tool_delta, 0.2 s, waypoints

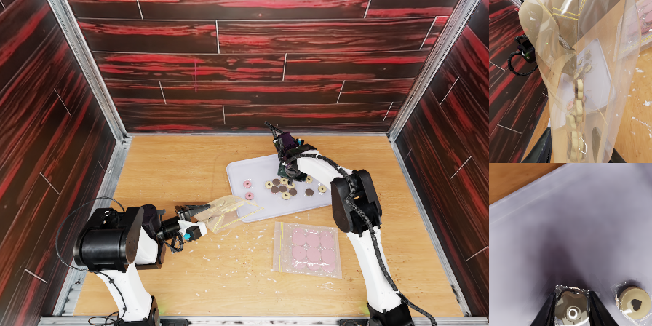R 184 881 651, 17 89 42, 95 -4 -31, 29. L -113 792 435, 87 10 48, 25 76 -61, 36. Camera 899, 0 78 63, 100 0 0

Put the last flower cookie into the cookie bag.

R520501449503503499497 L500500500500500500496
